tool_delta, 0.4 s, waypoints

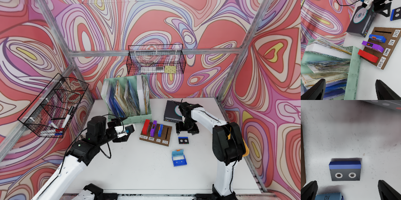R 206 777 445, 0 100 0, 100 0 -4, 89. L -141 572 377, 55 46 69, 26 70 -67, 75. Camera 843, -2 71 70, 100 3 0

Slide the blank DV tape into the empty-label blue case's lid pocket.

R495491552500500498501 L500500500500500500501
